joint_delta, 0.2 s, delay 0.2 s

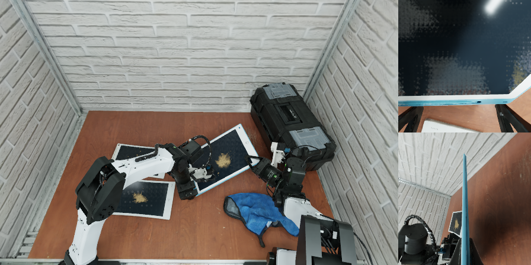R joints -10 75 24 34 -48 49, 347 -239 162, 76 62 -21, 15 -48 -87, 6. L joints -44 121 91 -52 5 27, 293 -12 33, 3 -16 -99, -95 -30 2, 89. Camera -122 -52 885, 63 0 -77, 0 -100 1

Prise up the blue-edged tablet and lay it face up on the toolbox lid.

R500459513474509565494 L547338440408501546501
